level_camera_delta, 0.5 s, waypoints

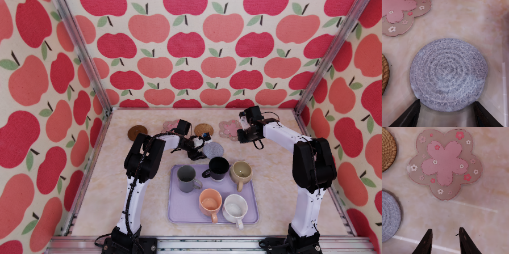R 261 804 600, -10 90 43, 98 1 22, 35. L 64 869 565, 72 68 14, 19 0 -98, 68. Camera 882, 0 77 64, 100 0 0

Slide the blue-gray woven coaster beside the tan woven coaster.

R500500500 L513520495497499507499
